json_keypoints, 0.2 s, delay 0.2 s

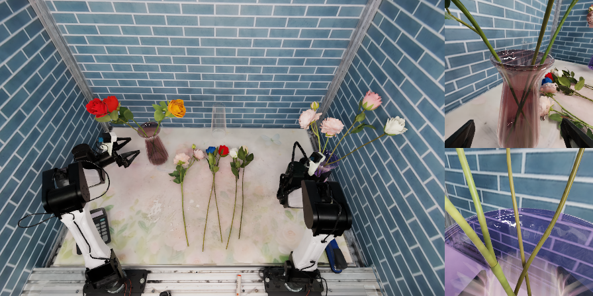R 380 -470 160, 47 -88 -4, -88 -47 8, 71. L 489 332 162, 60 -80 -1, -80 -60 3, 91. Camera -133 -45 900, 64 -2 -77, -1 -100 2
{"right": {"points": [323.7, -364.0, 165.2, 419.7, -448.6, 156.5, 340.0, -491.3, 163.9]}, "left": {"points": [416.5, 427.8, 163.2, 444.5, 298.5, 163.6, 533.3, 365.7, 160.5]}}

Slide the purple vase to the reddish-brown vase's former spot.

{"right": {"points": [393.3, -351.6, 176.1, 471.7, -445.7, 175.3, 428.2, -469.0, 176.0]}, "left": {"points": [416.5, 427.8, 162.8, 444.1, 298.2, 163.2, 533.7, 366.0, 160.0]}}
